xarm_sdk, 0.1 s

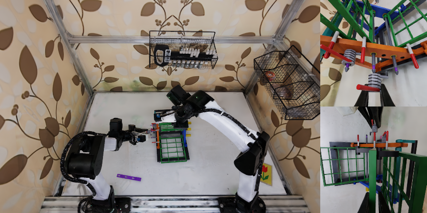R 314 1 232, 25 27 -93, 96 7 28, 12. L 348 146 90, 41 -83 -37, -71 -3 -71, 16. Camera -130 63 898, 63 0 -77, 0 -100 0
right.set_servo_cartesian([313.9, 0.9, 231.5, 163.3, -13.9, 98.1])
right.set_gripper_position(108)
left.set_servo_cartesian([348.4, 146.2, 89.9, -117.8, -36.9, -136.4])
left.set_gripper_position(147)

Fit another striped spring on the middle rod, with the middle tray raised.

right.set_gripper_position(103)
left.set_servo_cartesian([349.4, 141.8, 91.0, -117.6, -36.9, -136.5])
left.set_gripper_position(0)
